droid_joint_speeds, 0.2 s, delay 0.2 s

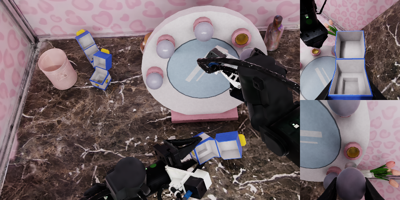R joints 36 86 69 -9 33 -45, 419 -114 265, 92 1 -40, 35 -50 79, 42. L joints -50 75 22 45 3 52, 240 -2 178, 58 -80 -15, -58 -28 -77, 46. Camera 4 1 856, 47 15 -87, 7 -99 -13

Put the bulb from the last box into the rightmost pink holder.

[0.01, 0.00, -0.02, 0.02, 0.03, 0.00, 0.61, 0.00, 0.00, 0.00, 0.00, 0.00, 0.00, 0.52]
